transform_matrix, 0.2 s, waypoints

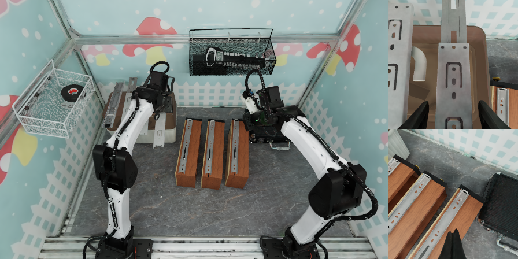R 442 -167 233, 59 27 -76, 42 -91 0, 0. L 517 195 232, 61 2 -79, 4 -100 1, 58. Camera -127 57 873, 63 -1 -78, 0 -100 1
right matrix: 0.687 0.423 0.590 0.442 0.323 -0.906 0.273 -0.167 0.650 0.003 -0.760 0.233; gripper: 0.000
left matrix: 0.788 0.039 0.615 0.517 0.035 -0.999 0.018 0.195 0.615 0.007 -0.789 0.232; gripper: 0.058

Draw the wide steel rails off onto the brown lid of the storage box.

left matrix: 0.788 0.039 0.615 0.517 0.035 -0.999 0.019 0.195 0.615 0.007 -0.789 0.232
